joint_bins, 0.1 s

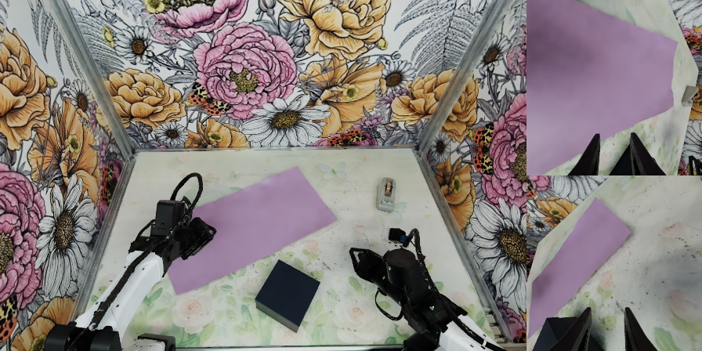R joints 28 38 15 -9 4 48, 243 -195 118, 79 33 -51, -7 -79 -61, 30. L joints -7 68 41 -24 19 -45, 305 210 124, 55 -40 -74, 32 -72 62, 30. Camera -125 61 894, 64 -1 -77, -1 -100 0

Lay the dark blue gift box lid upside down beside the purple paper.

144 122 129 119 137 138 52 124 132 132 120 133 119 52
